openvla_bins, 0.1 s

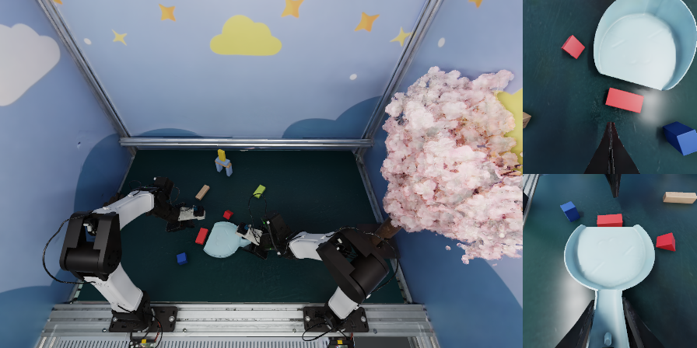R -56 266 874, -75 28 60, 24 -73 64, 32. L -272 201 904, 47 53 71, 3 79 -61, 0. Camera 894, 1 -61 -79

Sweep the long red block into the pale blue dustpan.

127 129 129 128 128 127 0 127 130 130 129 128 128 0
